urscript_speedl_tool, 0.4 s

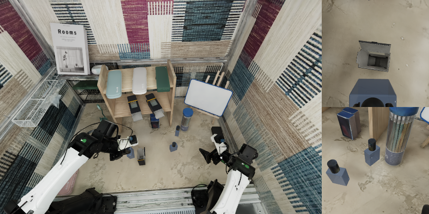R 248 691 308, -53 41 75, 82 0 58, 92. L -170 668 274, 48 85 20, 25 9 -97, 23. Camera 900, 0 77 64, 100 0 0

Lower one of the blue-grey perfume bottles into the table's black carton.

speedl(in_tool([0.000, 0.000, 0.000, 0.00, 0.00, 0.00]), a=5) # right
rq_move(0) # right
speedl(in_tool([-0.012, 0.005, 0.006, 0.03, -0.03, 0.02]), a=5) # left
rq_move(205) # left
